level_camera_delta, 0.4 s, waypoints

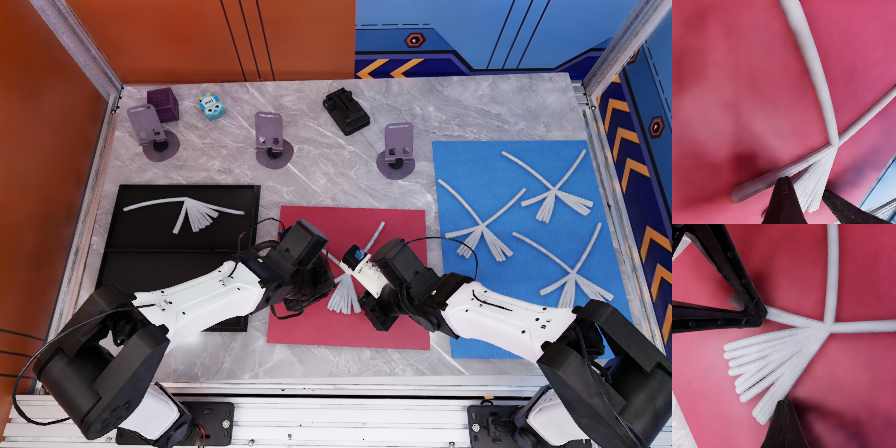R 34 844 201, -52 84 15, 61 24 75, 0. L -39 841 227, 41 90 14, 83 -44 35, 0. Camera 863, -2 92 40, 100 2 0

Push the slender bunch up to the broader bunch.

R512475511500500501500 L497504497499500502500
